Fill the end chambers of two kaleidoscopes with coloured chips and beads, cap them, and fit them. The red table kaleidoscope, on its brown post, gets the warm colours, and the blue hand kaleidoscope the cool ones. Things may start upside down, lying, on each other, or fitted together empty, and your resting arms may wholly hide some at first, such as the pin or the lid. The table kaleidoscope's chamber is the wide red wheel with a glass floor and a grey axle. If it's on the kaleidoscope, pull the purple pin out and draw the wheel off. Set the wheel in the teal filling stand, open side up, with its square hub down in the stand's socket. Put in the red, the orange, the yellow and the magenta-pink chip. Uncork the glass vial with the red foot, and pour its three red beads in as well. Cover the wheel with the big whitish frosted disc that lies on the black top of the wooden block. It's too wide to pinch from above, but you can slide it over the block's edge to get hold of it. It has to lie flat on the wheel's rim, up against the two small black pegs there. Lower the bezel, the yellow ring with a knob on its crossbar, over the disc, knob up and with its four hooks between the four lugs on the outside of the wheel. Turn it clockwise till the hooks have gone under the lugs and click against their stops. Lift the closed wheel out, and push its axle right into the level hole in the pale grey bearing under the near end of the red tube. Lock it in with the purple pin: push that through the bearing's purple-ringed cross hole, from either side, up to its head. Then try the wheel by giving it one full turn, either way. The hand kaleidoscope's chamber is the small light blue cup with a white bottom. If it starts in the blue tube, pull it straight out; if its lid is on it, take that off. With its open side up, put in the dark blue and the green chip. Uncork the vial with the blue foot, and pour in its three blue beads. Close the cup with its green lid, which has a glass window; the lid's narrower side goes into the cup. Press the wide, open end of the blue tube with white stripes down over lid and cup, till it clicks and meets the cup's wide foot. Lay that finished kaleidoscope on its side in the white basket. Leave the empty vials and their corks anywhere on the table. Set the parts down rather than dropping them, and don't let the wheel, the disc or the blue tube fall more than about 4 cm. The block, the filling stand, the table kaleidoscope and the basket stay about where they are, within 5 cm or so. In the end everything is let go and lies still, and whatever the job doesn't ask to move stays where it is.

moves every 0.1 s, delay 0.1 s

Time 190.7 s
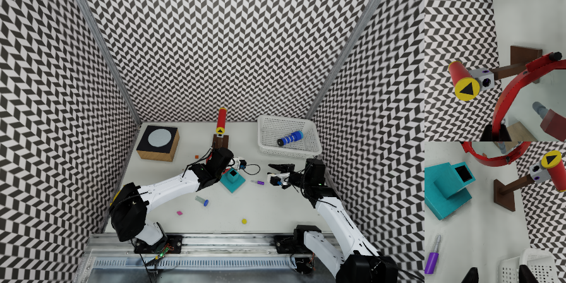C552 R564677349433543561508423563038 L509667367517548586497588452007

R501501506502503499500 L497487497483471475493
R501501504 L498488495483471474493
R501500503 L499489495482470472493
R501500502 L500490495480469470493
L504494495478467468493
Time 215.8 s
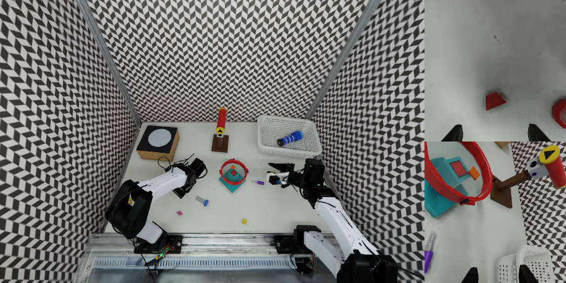C552 R564678351435542563509422562038 L461713340470592523560500580060

L496516507
L496515506
L497513505500501500500
L498511503
L500506503
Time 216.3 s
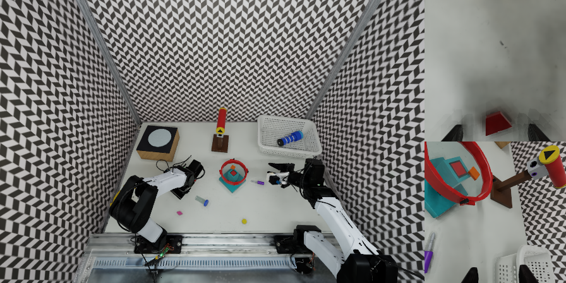C552 R564678351435542563509422562038 L459719341469592522558500582060

L501503502
L501501501
hold
hold
hold
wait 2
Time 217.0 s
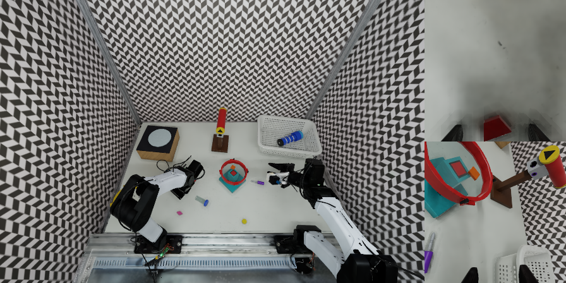C552 R564678351435542563509422562038 L459720342469592523559500581060

L501501501500501500460
L501501501500500500460
L501501501500500499460
L501500499499500499477
L501500499499500499478
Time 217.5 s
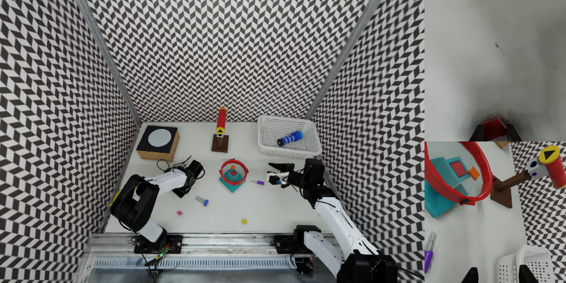C552 R564678351435542563509422562038 L459720342469592524560499580022

L501500499499500499478
L501500499499500500478
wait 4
R500491496497500500500 L497492492496500501490
R500482493494500500500 L493483486493500503490
R501459495497500500500 L503463489494504503490
R501443497500500500500 L514443496497508502490
R502447497 L530426505502514500490
